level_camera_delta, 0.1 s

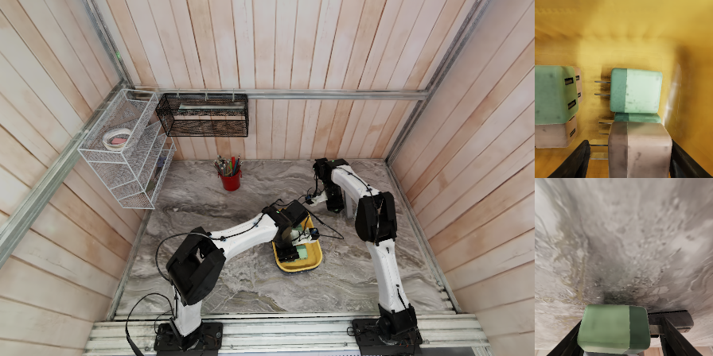R 299 850 549, 34 94 0, 2 -1 100, 64. L 80 803 329, 25 97 5, 19 0 -98, 69. Camera 880, 0 77 63, 100 0 0

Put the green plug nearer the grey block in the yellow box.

R482448501506496504459 L493450504501471499499
